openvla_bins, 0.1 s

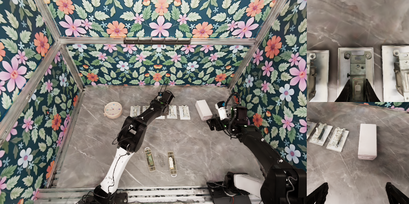R 352 102 907, -21 -9 97, 96 -20 18, 91. L 46 61 1080, 1 12 99, 100 0 -1, 20. Camera 923, 2 -61 -79

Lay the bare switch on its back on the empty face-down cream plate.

128 128 128 128 128 128 254 128 128 128 128 127 128 0
